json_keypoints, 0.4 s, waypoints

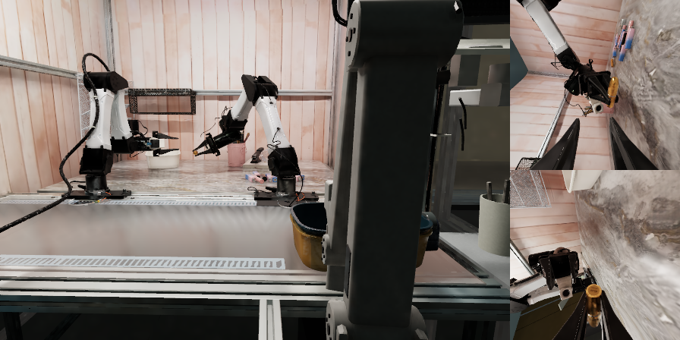R 347 53 99, -20 89 -42, -1 -43 -90, 19. L 315 131 140, 26 -97 -1, -12 -2 -99, 41. Camera -974 -237 278, 98 3 -19, 3 -100 0
{"right": {"points": [370.9, -53.6, 149.4, 347.6, 61.3, 117.0, 347.2, 44.7, 81.9]}, "left": {"points": [284.5, 247.0, 141.0, 311.7, 130.5, 109.3, 318.8, 131.6, 170.0]}}

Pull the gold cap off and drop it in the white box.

{"right": {"points": [371.3, -39.4, 173.6, 351.4, 76.7, 148.6, 351.9, 70.9, 129.4]}, "left": {"points": [286.8, 245.6, 142.6, 306.6, 127.4, 112.2, 307.6, 127.4, 172.3]}}
